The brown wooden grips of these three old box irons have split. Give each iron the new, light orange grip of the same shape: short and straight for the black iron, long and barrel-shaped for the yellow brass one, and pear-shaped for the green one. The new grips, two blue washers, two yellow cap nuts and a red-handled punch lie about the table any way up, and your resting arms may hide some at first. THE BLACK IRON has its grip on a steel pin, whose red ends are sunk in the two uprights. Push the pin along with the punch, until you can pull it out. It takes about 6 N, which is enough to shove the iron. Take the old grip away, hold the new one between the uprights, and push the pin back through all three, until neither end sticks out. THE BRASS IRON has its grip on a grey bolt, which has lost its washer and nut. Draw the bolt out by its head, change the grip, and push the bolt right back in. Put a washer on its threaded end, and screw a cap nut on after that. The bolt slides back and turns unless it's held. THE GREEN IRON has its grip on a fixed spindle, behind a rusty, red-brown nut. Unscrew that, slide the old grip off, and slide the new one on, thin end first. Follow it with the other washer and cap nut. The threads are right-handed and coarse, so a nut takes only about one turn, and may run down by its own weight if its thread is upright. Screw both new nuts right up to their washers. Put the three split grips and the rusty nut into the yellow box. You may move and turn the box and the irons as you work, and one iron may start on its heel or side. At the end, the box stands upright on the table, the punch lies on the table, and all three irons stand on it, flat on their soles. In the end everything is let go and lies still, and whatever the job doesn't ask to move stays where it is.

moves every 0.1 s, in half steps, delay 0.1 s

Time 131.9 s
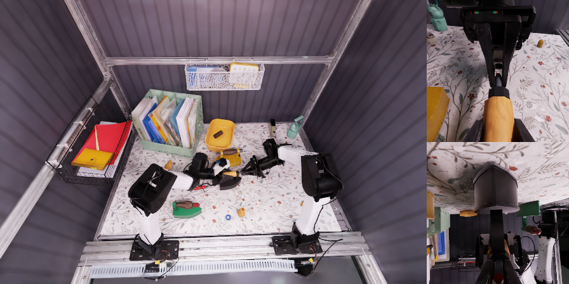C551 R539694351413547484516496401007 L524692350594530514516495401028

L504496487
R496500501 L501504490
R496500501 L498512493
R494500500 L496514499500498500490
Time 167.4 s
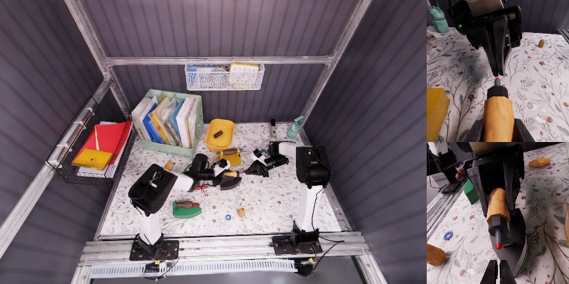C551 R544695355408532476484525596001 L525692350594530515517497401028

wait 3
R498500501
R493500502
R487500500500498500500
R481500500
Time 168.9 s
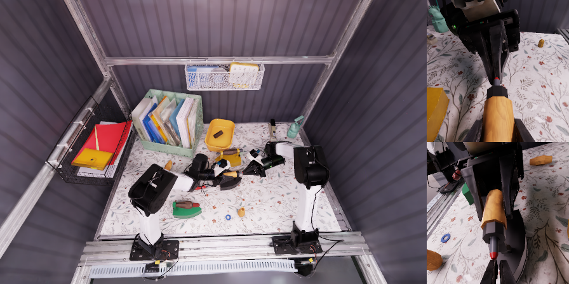C551 R541696355409533475483526595001 L524693350594530515517497401028

R480490492503498505500 L499504502
R480488492505498506500 L496504507
R481486492503500505500 L495502509
R480486492503500505500 L498498508
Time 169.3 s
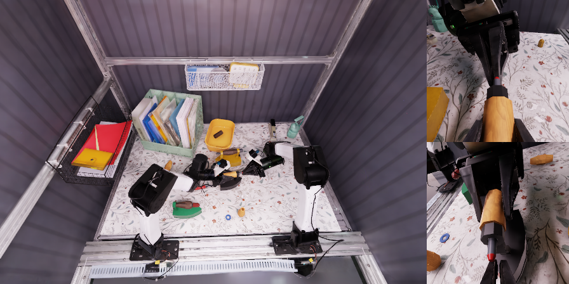C551 R540697355409534474483526595001 L524693350594530515517497401028

R481484492503500505500 L501496504
R483480493505500506500 L502494501
R483478495504500507500 L502494499
R483478495506500508500 L503496497
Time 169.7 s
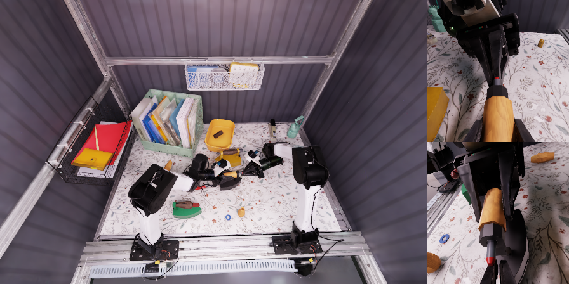C551 R539698355410534474483527595001 L524693349594530515516496401028

R481478494506500508500 L500500500
R481476494506500508500 L495504503
R481476494506500508500 L496500505
R483474495506500508500 L496498505
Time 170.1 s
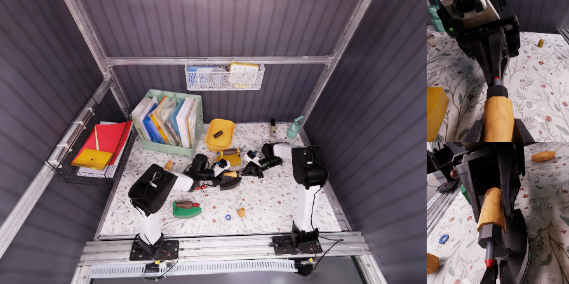C551 R538698355410534474483528595001 L524693349594530515516496401028

R485472495506500508500 L499498504
R485472493508500509500 L499500504
R485472493508500509500 L499498504
R485472495506500508500 L499498504
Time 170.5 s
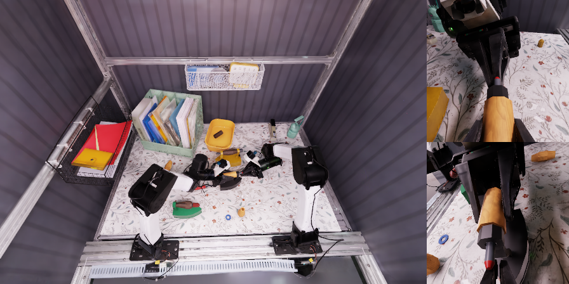C551 R538698354410535474483527595001 L524693349594530514516496401028

R488474498504500507500 L498498506
R490476499502500507500 L500500506
R492478500500500508500 L500502508
R492480500500500508500 L500502508
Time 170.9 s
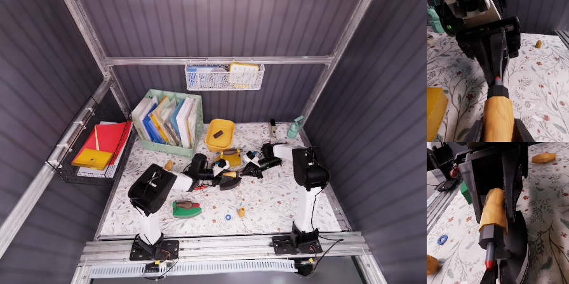C551 R537697354410535474482525595001 L524692349595529513515496401028

R492480500500500508500 L501502509
R494480500500500508500 L500502506
R494480500500502508500 L500500506
R494480500498502508500 L500502506
R494482500498502506500 L501500504
R494482500498502506500 L501502504
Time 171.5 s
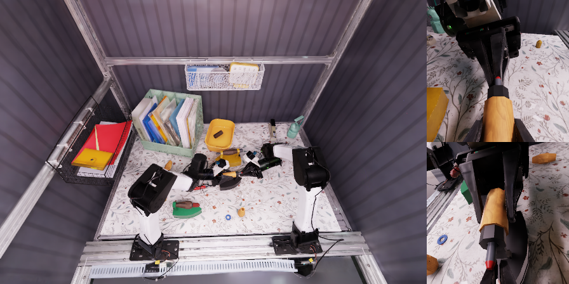C551 R537697354410535474482524595001 L524692349595529513515496401028

R494484500498502506500 L501502504
R494486500498502506500 L501504502
R494488500498500506500 L501504502
R494488500498500506500 L502506501
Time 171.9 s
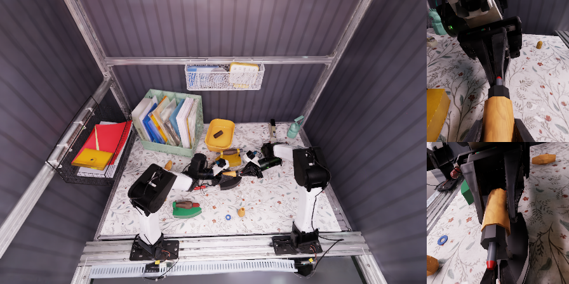C551 R537697354410535474482524595001 L523692350595528514515497401028

R494488500498500506500 L502506501
R494488500498500506500 L501504502
R494488500498500506500 L501504502
R494488500498500506500 L501504502
R494488500498502506500 L502506501
R494488500498502506500 L502506501
R496488501498502506500 L502506501
R494488500498500506500 L501504502
R502490499 L501506502
R509490497 L502506501
R523494501499500502500 L501506502
R532498506 L501506504497496503490
R533502510498502499500 L501506504497496503490
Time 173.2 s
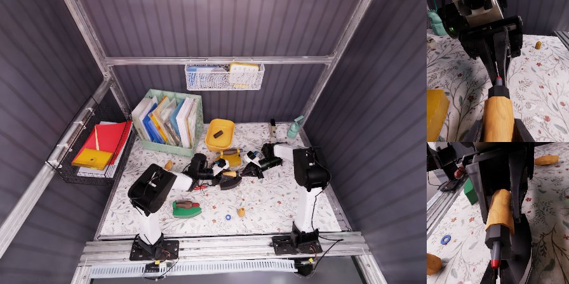C551 R538696353410534473481524595001 L524691350595527513514497401028

R535510515 L501510502496496505490
R538518514495504494500 L498514501494496505490
R540524514494504494500 L494518498494496506490
R540528514492504491500 L492520498492496506490
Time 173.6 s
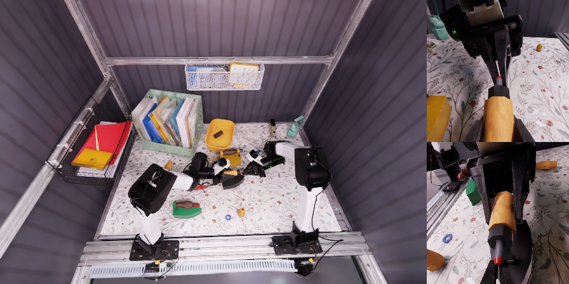C551 R540693354410534474480521596001 L525690350596526513514499401028

R536526513492504493500 L492518500492496506490
R534526512492506493500 L492518498493496504490
R531522509490506497500 L493516496494498505490
R529518509488506498500 L495516494494498505490
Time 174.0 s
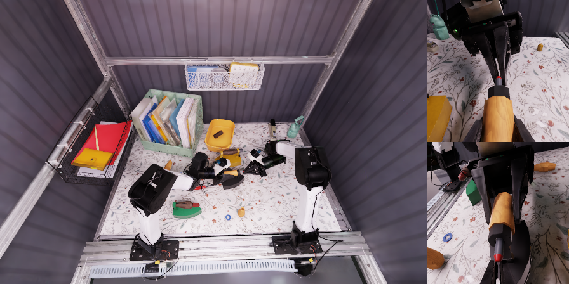C551 R541693354409533474480520596001 L525690350595527514515499401028

R527520508488506498500 L495516494494498505490
R525520508488506498500 L495516496494498505490
R525522508486506498500 L495514496494500505490
R526536504490502491500 L497508497
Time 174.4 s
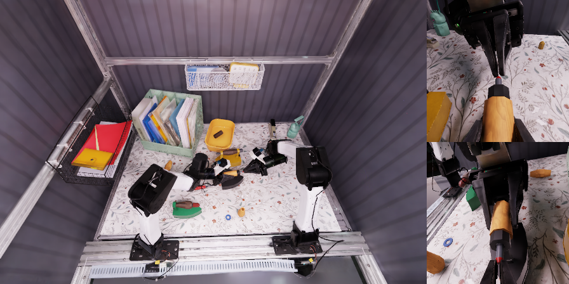C551 R541689355406527477482520596001 L525692350594530516517498402028

R532562497494496479500 L501492496502504494490
R535576494497492474500 L501492496502504494490
R531576493498490472500 L501492496502504494490
R530574490498490472500 L501492496501504496490
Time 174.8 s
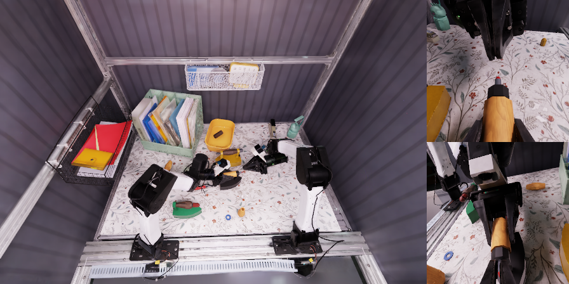C551 R541686357404521479484522596001 L524693350594531516518497402028

R525566487500488473500 L501494496501504496490
R517552484503488476500 L501494496
R513540485503488478500 L501496498
R510532486501490482500 L501496498
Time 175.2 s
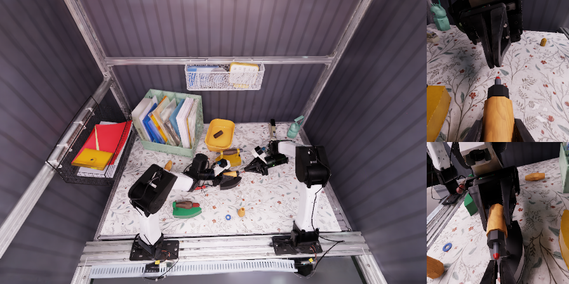C551 R543691357406525478484524596001 L524693350594531516518497402028

R508526486500492485500 L501494498
R507520490499494489500 L501494498
R504512493498496493500 L502496499
R502506494 L502496499
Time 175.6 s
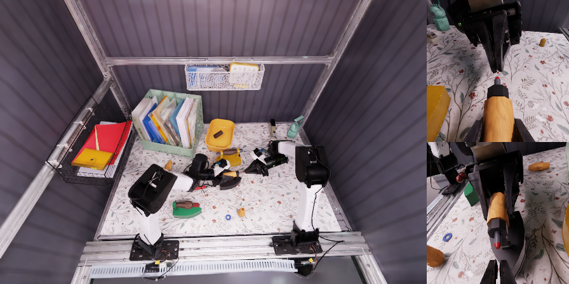C551 R544694356408531475482523596001 L524693350594530516517497402028

L502496499
L502496499
L502496501
L502496499
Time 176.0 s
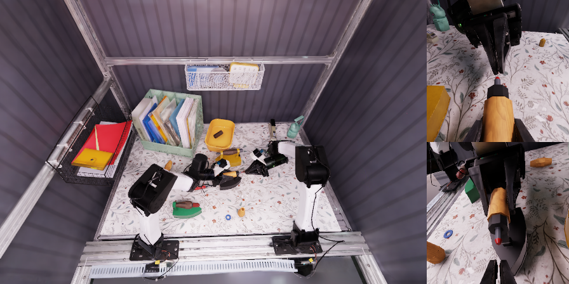C551 R544695356409532475482524595001 L524693350594530515517496402028

L502496501
L502496501
L502496501
L502496501
R496498501 L502496501
R491500501 L502496501
R485500502 L502496501
R480500502501504502500 L502496501
